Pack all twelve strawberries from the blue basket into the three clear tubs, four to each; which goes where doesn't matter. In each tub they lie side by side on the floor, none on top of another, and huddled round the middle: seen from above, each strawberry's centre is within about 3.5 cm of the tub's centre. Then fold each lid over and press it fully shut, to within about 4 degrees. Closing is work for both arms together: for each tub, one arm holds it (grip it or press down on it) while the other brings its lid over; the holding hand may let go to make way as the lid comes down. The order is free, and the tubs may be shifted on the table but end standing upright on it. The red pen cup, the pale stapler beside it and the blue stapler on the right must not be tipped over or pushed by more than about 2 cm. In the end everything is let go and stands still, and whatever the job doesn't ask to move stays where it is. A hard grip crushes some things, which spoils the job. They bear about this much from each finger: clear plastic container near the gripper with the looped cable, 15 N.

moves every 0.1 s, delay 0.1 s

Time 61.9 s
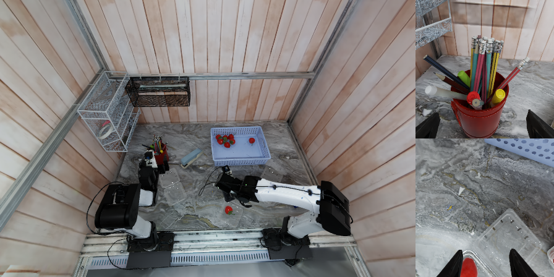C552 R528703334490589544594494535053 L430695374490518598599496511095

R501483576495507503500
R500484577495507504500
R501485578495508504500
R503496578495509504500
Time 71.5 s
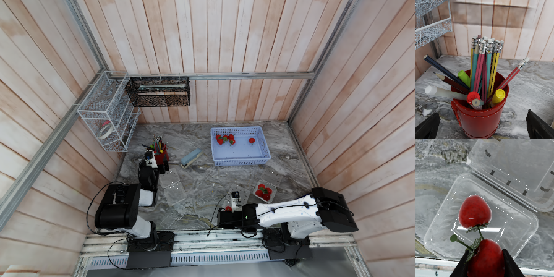C552 R531718302490594532599508509035 L430695374490518598599496511095

R497500501
R498500501499499501514
R498500501499500501508
hold
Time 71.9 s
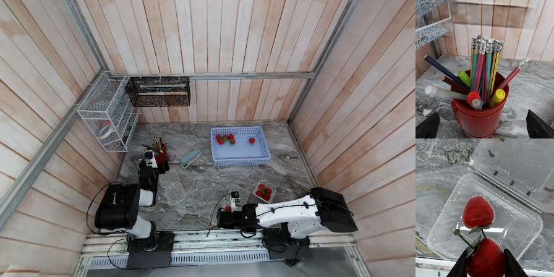C552 R530718302489594532599509509039 L430695374490518598599496511095

hold
hold
hold
hold
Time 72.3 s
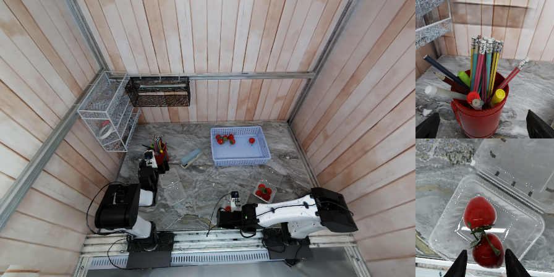C552 R530718302488594532599509509043 L430695374490518598599496511095

R500494499
R500487499
R501471507500499500511
R500454514500499501511
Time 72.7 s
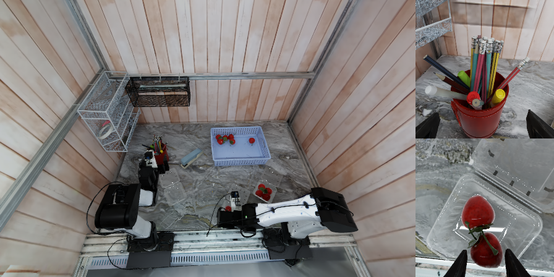C552 R530717302490594532599508509045 L430695374490518598599496511095

R503454540501497501506
R509464561502494498500
R515478575502492495500
R512482577502487495500
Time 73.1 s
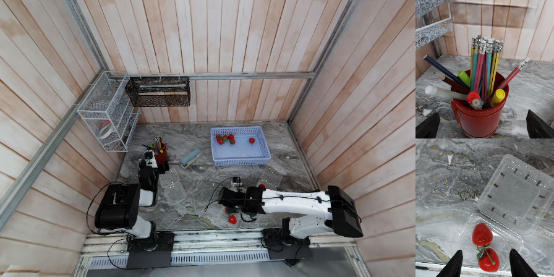C552 R530706314487593533599511505053 L430695374490518598599496511095

R505482578502484496500
R500481580502483498500
R497480582503483499500
R496479583503483500500
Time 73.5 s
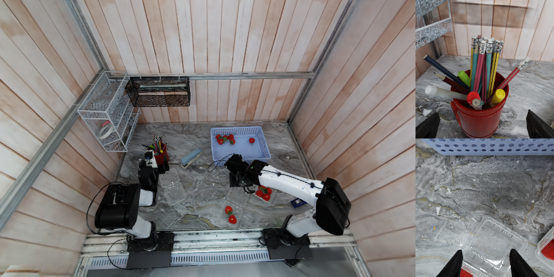C552 R537701345493594533599504509053 L430695374490518598599496511095

R497483583503484500500
R499487583503485500500
R500498581502486499500
R501507580502486499500
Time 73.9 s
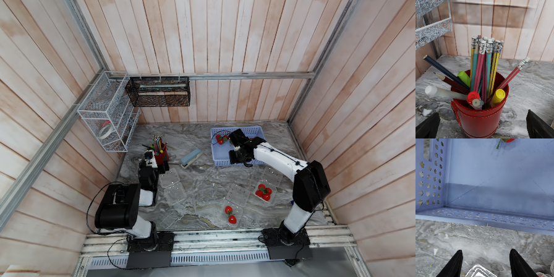C552 R538697374491593535598503518053 L430695374490518598599496511095

R501517576502487499500
R501523573502488499500
R500522565502489500500
R498520559502491500500
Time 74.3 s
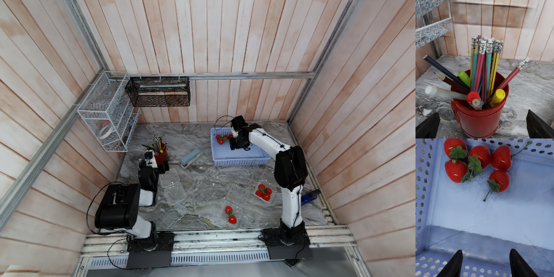C552 R541704399490593535596500526053 L430695374490518598599496511095

R497514546502492501500
R497511537502493501500
R497507524501495501500
R496505517500496501500
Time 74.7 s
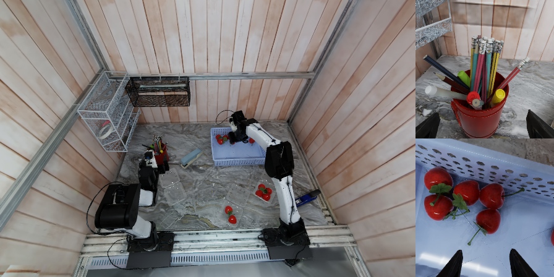C552 R541710415489592537595498532053 L430695374490518598599496511095

R496502508499497501500
R495501504
R496500501
R496500502
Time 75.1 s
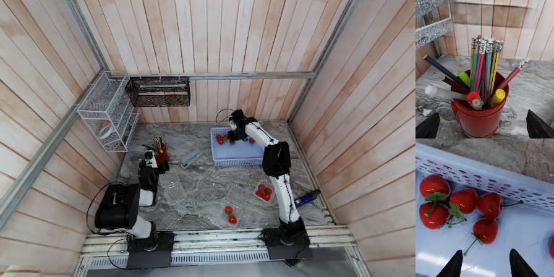C552 R541711418489593536594498534053 L430695374490518598599496511095

R496501502
R496501503
R496501502
R497500502
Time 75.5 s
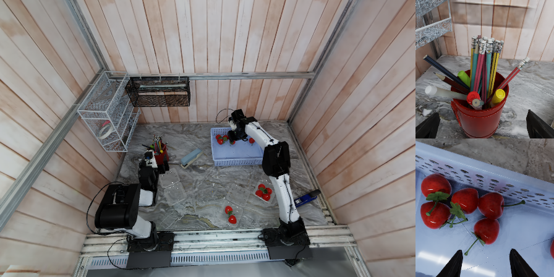C552 R541711418488593536594498534053 L430695374490518598599496511095

R498499501
R499499501
hold
hold
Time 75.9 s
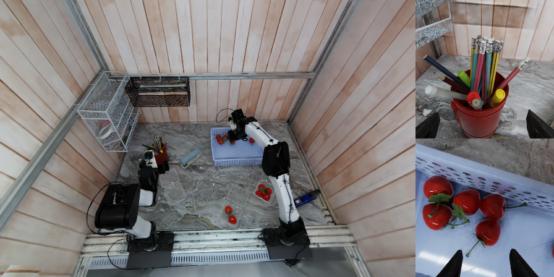C552 R540711418487593536594499535053 L430695374490518598599496511095

hold
R500507503
R500514505
R499525509501501500500
R499533512
R500530511
R501525508
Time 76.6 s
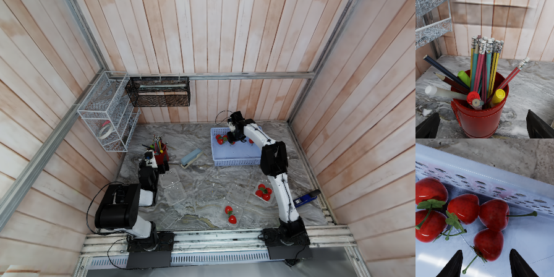C552 R540718420487592536594499535053 L430695374490518598599496511095

R502512506
R501503504
R501500503
R501501501
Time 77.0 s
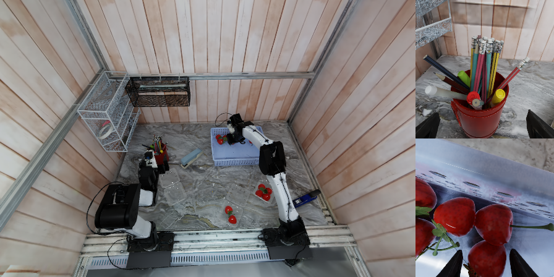C552 R540723422488592536594499534053 L430695374490518598599496511095

R501501501501500500495
R501501501501500500495
R502502500500500500493
R502501499500500500493
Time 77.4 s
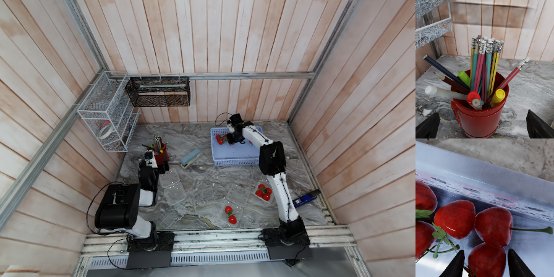C552 R540723422487592537594499534048 L430695374490518598599496511095

R502500499500500500493
R501500499500500500493
R499497500501500500493
R499495501501500500493
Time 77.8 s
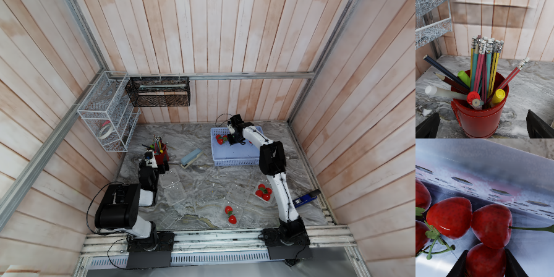C552 R540724422488592536594499534039 L430695374490518598599496511095

R499495500501500500493
R499495500501500500493
R499495500501500500493
R499495500501500500495
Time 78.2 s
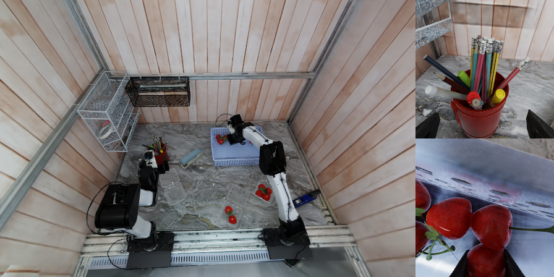C552 R540724422488592536594499534035 L430695374490518598599496511095

R499495500501500500495
R499489499500500501507
R500483498
R501466496
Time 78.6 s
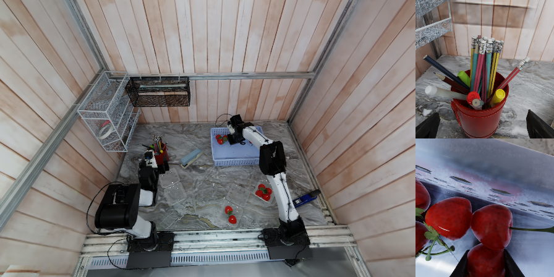C552 R540724422488592536594499534035 L430695374490518598599496511095

R501449494
R501430485
R500419474
R498429451501502500500
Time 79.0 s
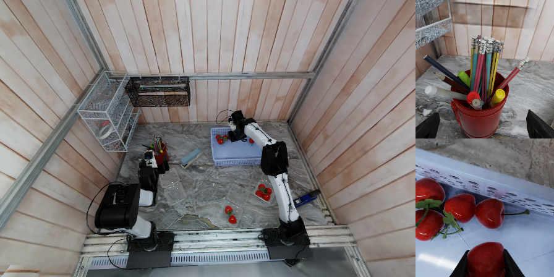C552 R541716420488593536594499534035 L430695374490518598599496511095

R496447432499504500500
R491469418497504499500
R487476421499505500500
R489483426501507500500
